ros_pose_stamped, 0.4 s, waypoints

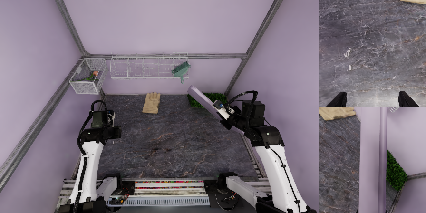R 283 -255 345, 80 22 -55, 54 -66 52, 14. L 250 315 215, 53 -2 -85, 1 -100 3, 60. Camera -121 64 888, 64 -1 -77, -1 -100 0
right_pose: {position: {x: 0.2834, y: -0.2545, z: 0.3449}, orientation: {x: 0.784, y: 0.402, z: 0.462, w: 0.097}}
right_gripper: {position: 0.0139}
left_pose: {position: {x: 0.2498, y: 0.3146, z: 0.2154}, orientation: {x: 0.961, y: 0.008, z: 0.276, w: 0.015}}
left_gripper: {position: 0.0599}

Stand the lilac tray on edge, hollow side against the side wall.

right_pose: {position: {x: 0.2813, y: -0.3210, z: 0.3189}, orientation: {x: 0.892, y: 0.267, z: 0.361, w: 0.047}}
right_gripper: {position: 0.0000}
left_pose: {position: {x: 0.2613, y: 0.3188, z: 0.2137}, orientation: {x: 0.957, y: -0.007, z: 0.291, w: 0.005}}
left_gripper: {position: 0.0601}
